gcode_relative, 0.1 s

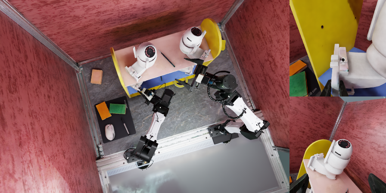R 364 -13 555, 55 81 19, 71 -58 40, 90. L 392 183 211, 75 64 -18, 65 -76 1, 9. Camera 186 209 1328, 14 -4 -99, -29 -96 0

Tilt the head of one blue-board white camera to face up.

T1 G91 G1 X0.0 Y0.0 Z0.0 A0.0 B0.0 C0.0 S91.1
T2 G91 G1 X0.0 Y0.0 Z0.0 A0.0 B0.0 C0.0 S0.0
